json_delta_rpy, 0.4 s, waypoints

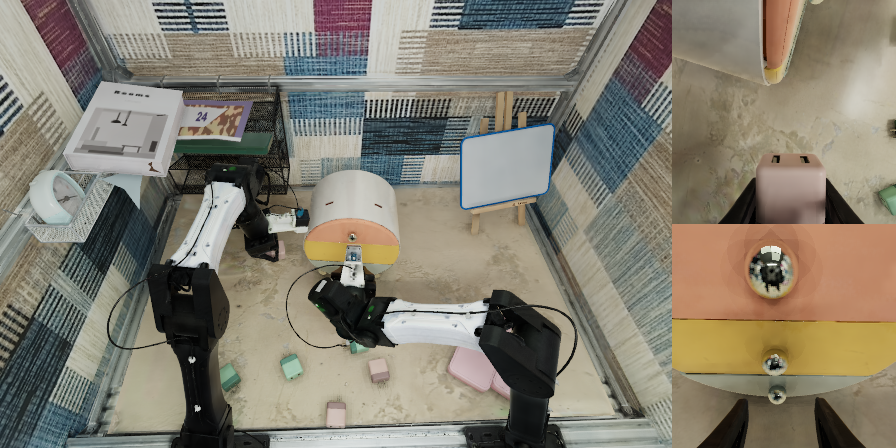R 349 18 138, 92 -9 -38, -9 -100 0, 50. L 393 206 168, 2 -26 -97, -98 -18 3, 41. Camera -117 74 885, 63 -2 -77, -3 -100 0

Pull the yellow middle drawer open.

{"right": {"position": {"x": 9.2, "y": 3.5, "z": -7.4}, "rotation": {"roll": -0.7, "pitch": 0.5, "yaw": -0.4}}, "left": {"position": {"x": 10.0, "y": 3.3, "z": 9.8}, "rotation": {"roll": 2.8, "pitch": -1.2, "yaw": 1.4}, "grip": 0.34}}
